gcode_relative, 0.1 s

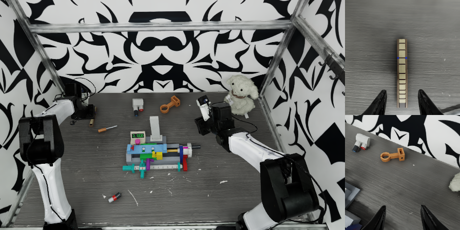R 428 -179 168, 77 30 -56, 42 -90 10, 49. L 545 368 60, 50 3 -86, 5 -100 -1, 41. Camera -130 -47 861, 64 -1 -77, -1 -100 0

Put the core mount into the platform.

T1 G91 G1 X14.8 Y4.3 Z-2.7 A0.0 B0.0 C0.6 S47.8
T2 G91 G1 X0.0 Y0.0 Z0.0 A0.0 B0.0 C0.0 S41.9
